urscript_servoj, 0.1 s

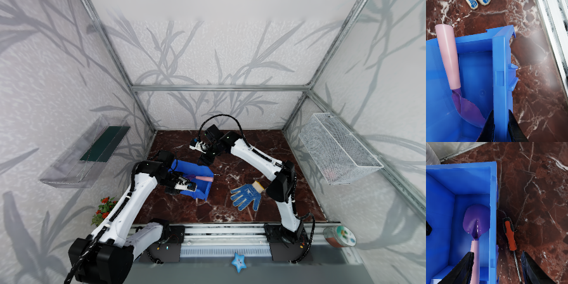R joints 46 125 123 -58 -24 -19, 318 127 196, 2 62 -79, 95 -26 -18, 55. L joints -9 67 57 -73 25 96, 181 201 157, 4 -43 -90, -95 26 -16, 11. Camera -45 62 789, 64 0 -77, -1 -100 0
servoj([0.8031, 2.1746, 2.1538, -1.0203, -0.4181, -0.3248]) # right
rq_move(105) # right
servoj([-0.1636, 1.1628, 0.9972, -1.2725, 0.4397, 1.6753]) # left
rq_move(224) # left

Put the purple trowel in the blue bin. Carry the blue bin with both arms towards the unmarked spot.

servoj([0.7984, 2.1982, 2.1956, -1.0555, -0.4665, -0.3106]) # right
rq_move(104) # right
rq_move(255) # left
